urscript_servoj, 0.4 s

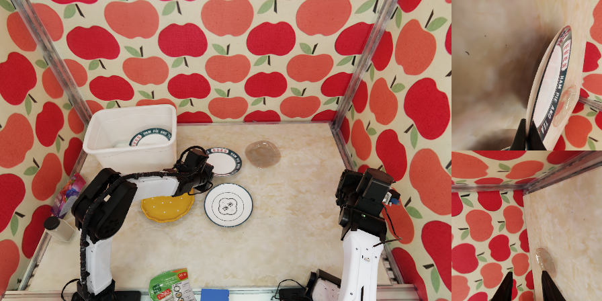R joints -28 48 39 -19 -12 84, 288 -413 220, 86 -22 -46, -45 11 -89, 32. L joints -36 116 70 2 -4 -95, 430 6 45, 62 -36 -70, 61 -34 72, 5. Camera -140 -54 858, 64 0 -76, -1 -100 -1
servoj([-0.4826, 0.8347, 0.6810, -0.3359, -0.2114, 1.4638]) # right
rq_move(167) # right
servoj([-0.6284, 2.0233, 1.2196, 0.0366, -0.0694, -1.6520]) # left
rq_move(242) # left

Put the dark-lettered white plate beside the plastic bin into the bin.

rq_move(166) # right
servoj([-0.6263, 1.9744, 1.2232, 0.0810, -0.0826, -1.6372]) # left
rq_move(254) # left
